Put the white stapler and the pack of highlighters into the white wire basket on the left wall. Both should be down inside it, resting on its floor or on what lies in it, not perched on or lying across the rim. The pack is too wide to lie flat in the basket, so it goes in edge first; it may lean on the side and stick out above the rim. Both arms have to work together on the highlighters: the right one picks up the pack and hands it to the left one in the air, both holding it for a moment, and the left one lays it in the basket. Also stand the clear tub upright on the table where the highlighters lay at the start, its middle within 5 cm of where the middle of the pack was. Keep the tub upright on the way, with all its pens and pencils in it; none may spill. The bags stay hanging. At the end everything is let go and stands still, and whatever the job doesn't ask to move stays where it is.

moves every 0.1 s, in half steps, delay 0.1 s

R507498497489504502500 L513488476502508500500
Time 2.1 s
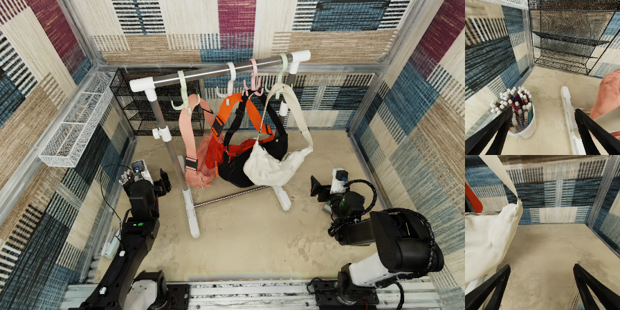C551 R586689378490512599599507510092 L421667365469527591595500533092

R512498492479508504500 L526476452504516501500
R516494491472510507500 L533466437506520501500
R520500494466514508500 L540464432504524501500
R524518492457516510500 L546478433497528504500
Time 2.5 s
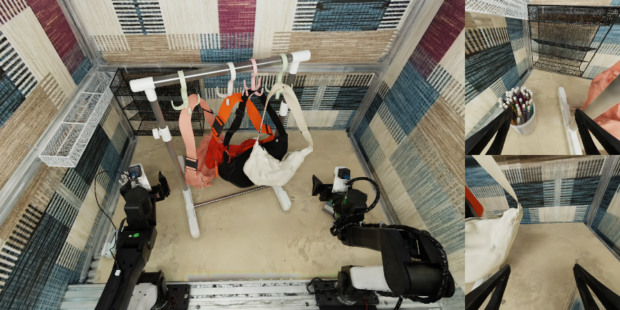C551 R587684377492518598599509507092 L424659356474520594596498527092

R525532488453516509500 L547492436493528503500
R525532485451516511500 L555490437493532505500
R526526483451518511500 L561484438493534503500
R526520483455516510500 L560482444493534503500
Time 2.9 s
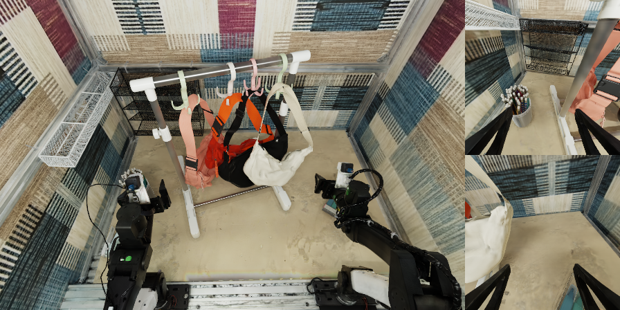C551 R590686376496536593599513499092 L431656346487519597599498514092

R526514481455518510500 L566472444497536504494
R527516477453518509500 L572468445497538504494
R523512478458516508500 L566474454497534504500
R525508474458518508500 L565472458497534504494
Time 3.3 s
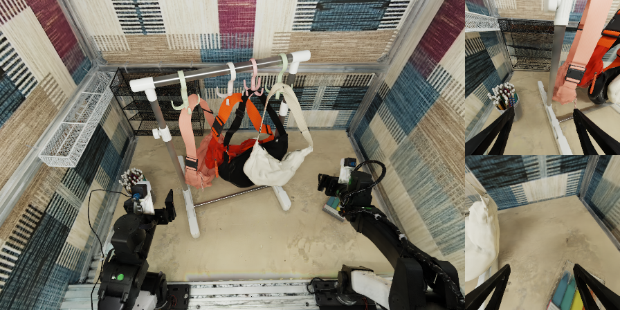C551 R593686375500553585598516490092 L442652338506520598600499494087

R526510472453518509500 L567474458499534504494
R523510476460516508500 L554474464501528504500
R523510474458518508500 L552468465502526502494
R523514468453518509500 L551466469502526502494
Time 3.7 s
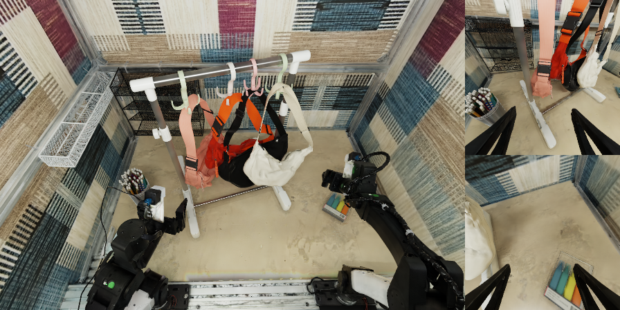C551 R596685373503566575597517480092 L454651333525522594597500474079

R521510474460516508500 L543468476502520500500
R524506472458516508500 L549472477502522500494
R523508466454518507500 L555474478500524502494
R520506471460516507500 L544474482500518500500
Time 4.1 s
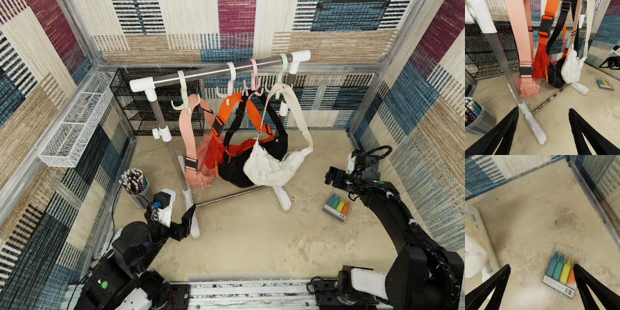C551 R599685371505579561594516471092 L464648328542523588590501457071

R521504467458516506500 L549466481500522498494
R522506461454518507500 L555466480501524496494
R519504467460516507500 L546466482503520496500
R519502465458516508500 L557464478503526496494
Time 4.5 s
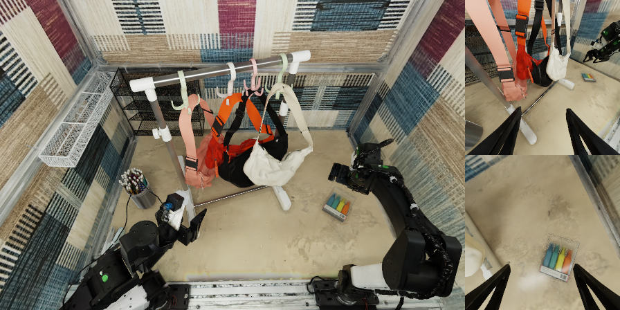C551 R602685370506589546591514462092 L474647324554526580582502443066

R520502459453516509500 L561458477503528494494
R519500465460514507500 L550454483503524493500
R515500462460514507500 L557452478504526491489
R513502456458514508500 L559454477504528491489
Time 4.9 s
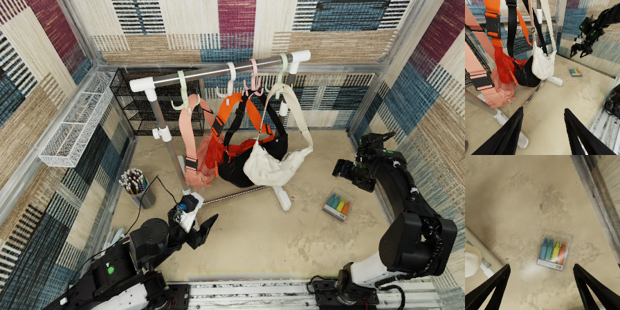C551 R604684368505595531589510455092 L482646322562529572575502434056

R515498462458514506500 L562452475504530491494
R511500465468512506500 L544456482506522491500
R507500463471510504500 L536456485506520489500
R507500463473508505500 L532456482506518489500
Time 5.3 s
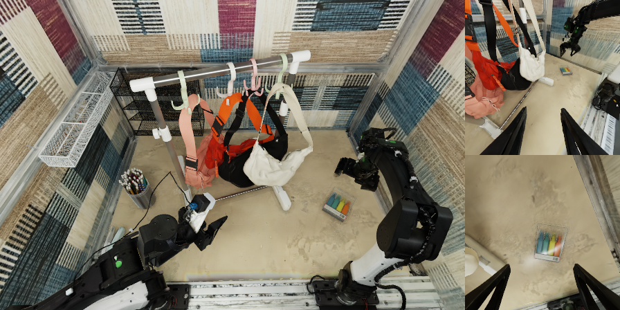C551 R606684367503598519586507449092 L490645320570530564567501426051

R508498471473508503500 L534454484506518489500
R507498473475508503500 L533456486506518491500
R505498473477508504500 L529458487506516491500
R507498473479508502500 L525458488508514491500
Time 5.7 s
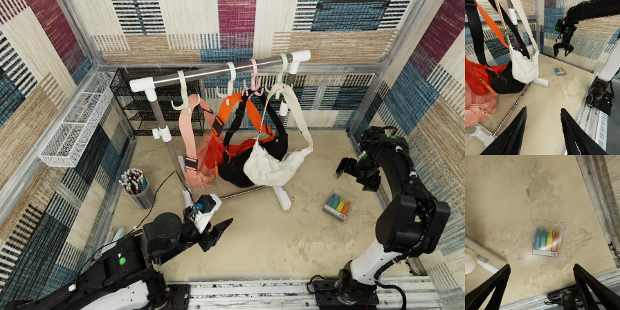C551 R607684366502599511585505447092 L494644318575531559562500422051

R507498473479506502500 L523456488508514489500
R507498475479506502500 L523456488508514489500
R505498476481506502500 L520458490506512489500
R505498476484506501500 L516460491506508489500
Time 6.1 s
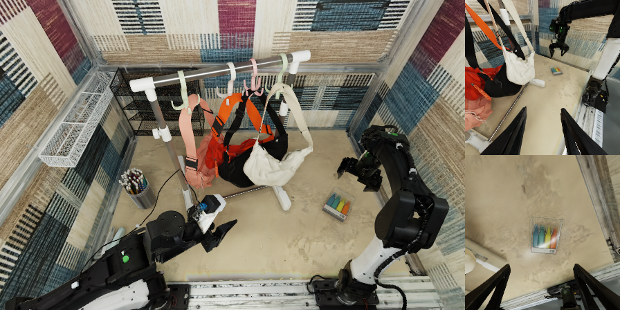C551 R608684365501600507583503445092 L496643317577531556558500419051

R503498476485504501500 L510460492506506491500
R502498480488504500500 L507462493508506491500
R503498482488502500500 L505462497508504491500
R503498484490502500500 L502466498506504491500
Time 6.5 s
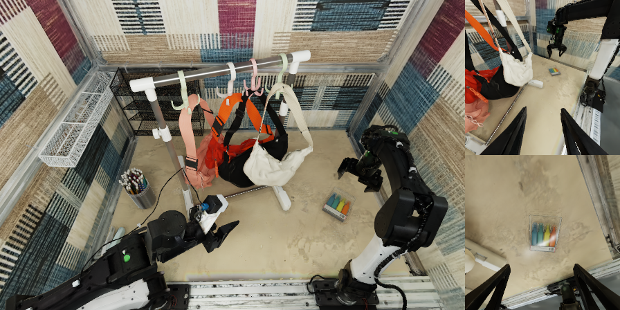C551 R608684364501600504583502444092 L497642316578530554557500418051

R502500488494502501500 L502470498506502491500
R502500490 L502478498503502494500
R501500496 L502490498
L500496500
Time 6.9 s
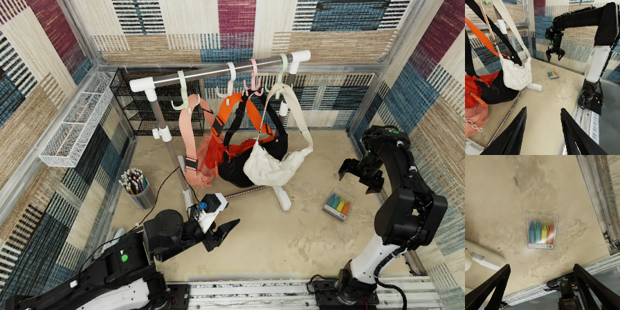C551 R608684362500600500582500443092 L498638316580526554556499417051

hold
L500504500
L500504500
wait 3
R498530498502502500500
R497560495504504503500
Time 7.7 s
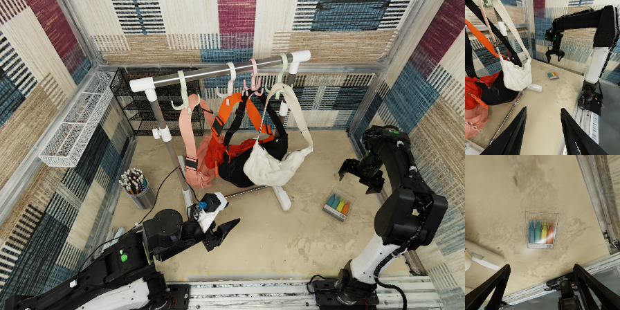C551 R608684362500600500582500443092 L498638316580526554556499417051

R496584491505506505500
R498554502509506504500
R497546514518506503500
R498542520520506504500
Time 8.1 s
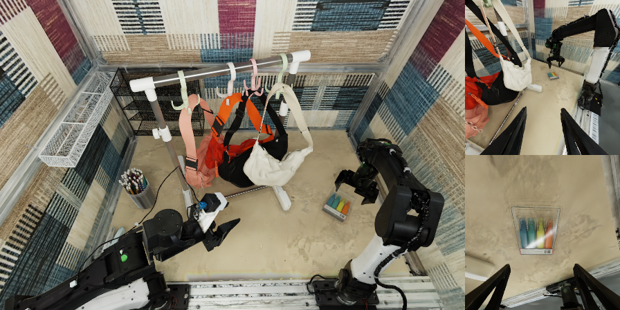C551 R608697359499600497581499441092 L498638316580526554556499417051

R496552511515506505500
R496548509513506507500
R497540514513504505500
R497532516512502502500
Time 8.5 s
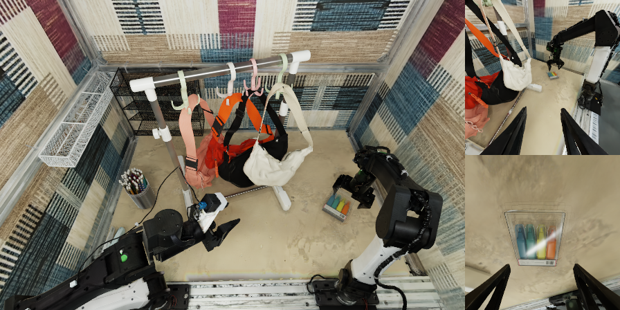C551 R608705358497600500579502439092 L498638316580526554556500417051

R497526516510500502500
R496522511508500502500
R495524507506500503500
R493526503
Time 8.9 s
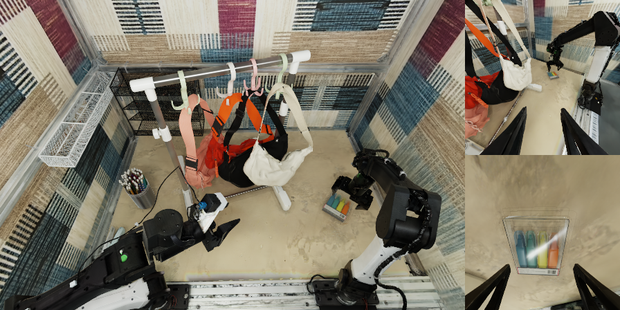C551 R608708360498600503579504439092 L498638316580526554556500417051

R493526503
R493528503
R493524503
R494520501
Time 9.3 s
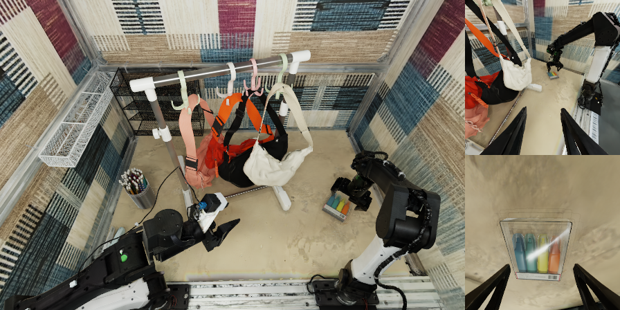C551 R608711360498600505579505439092 L498638316580526554556500417051

R494514501
R494512499
R492512498
R492512498
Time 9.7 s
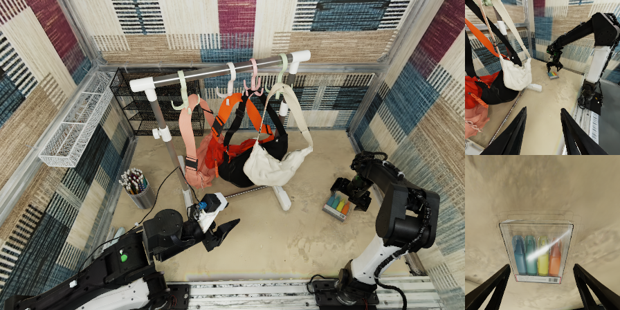C551 R608711360498600505579505439092 L498638316580526554556500417051

R494510497
R494508499
R498502500
hold
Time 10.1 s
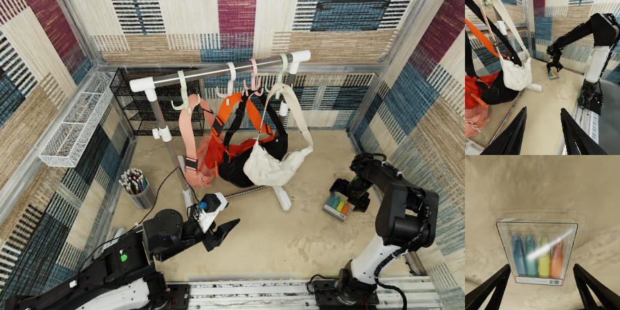C551 R608712360496600504579506439092 L498638316580526554556500417051

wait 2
R498500502
R496498501
R496498501
hold
R498508502
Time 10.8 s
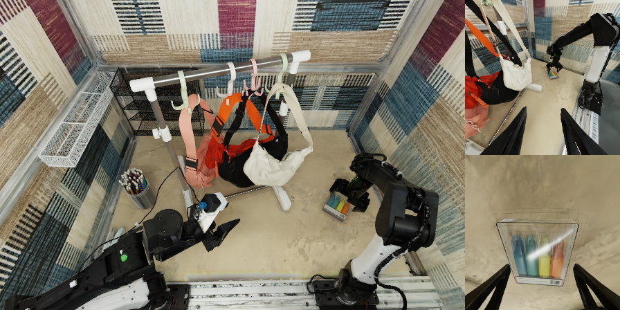C551 R608712360496600505578506438092 L498638316580526554556500417051

R498516502
R498518502
R495512503
R493504507
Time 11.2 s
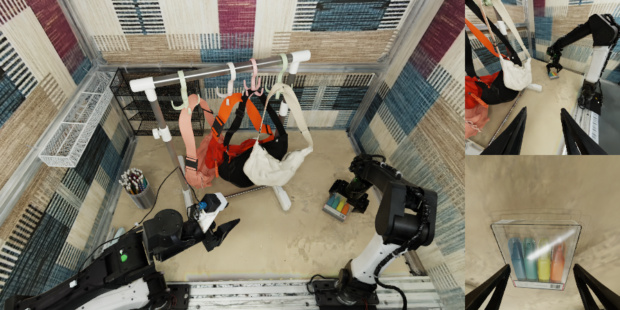C551 R607715360496600504578506438092 L498638316580526554556500417051

R490500510
R488500510
R490500508
R492500509499498496500
